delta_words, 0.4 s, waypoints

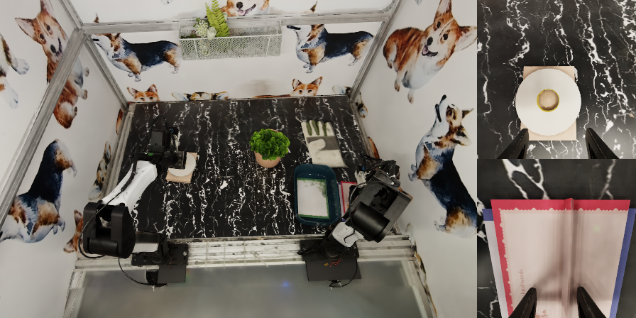R 441 965 386, 2 98 18, 100 0 -10, 39. L -262 852 523, 8 83 55, 99 0 -14, 55. Camera 983, -2 86 52, 100 3 0

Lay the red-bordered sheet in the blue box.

R left 6 down 5 near 9 tipnear 2 tipleft 1 close 39 L up 1 near 1 tipaway 0 open 1
